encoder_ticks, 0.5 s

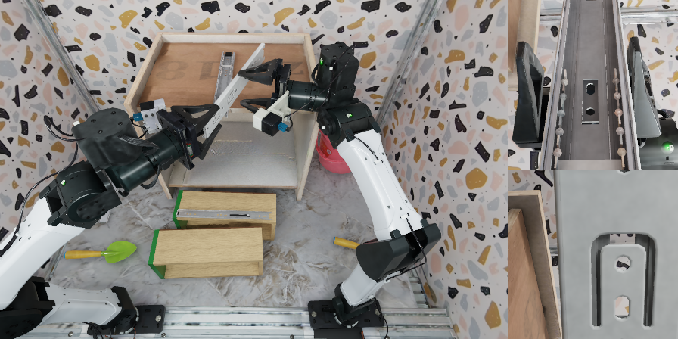R joints 19 93 113 -23 -58 -90, 335 -41 520, 24 97 -2, 3 2 100, 66. L joints -54 72 98 -27 -8 -89, 237 21 528, 70 -71 -1, 1 -1 100, 40. Camera -160 -49 878, 62 -1 -79, -2 -100 0
2264,3101,3329,1790,1391,1022,66,1432,2871,3165,1741,1954,1032,40

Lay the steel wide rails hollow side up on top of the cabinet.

2195,2925,3187,1768,1315,1027,66,1475,2878,3195,1731,1953,1191,0
